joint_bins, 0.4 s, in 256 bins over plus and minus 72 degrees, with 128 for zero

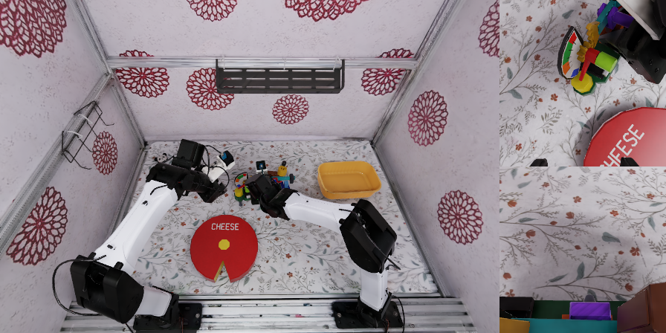R joints 47 112 79 -15 32 26, 406 6 116, 78 6 -62, 13 -99 7, 32. L joints -18 81 80 -54 15 30, 327 155 237, 44 -41 -80, -77 -63 -10, 45. Camera -129 61 885, 64 -1 -77, -1 -100 0

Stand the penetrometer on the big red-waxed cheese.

128 128 129 127 128 128 58 128 128 128 128 128 128 135
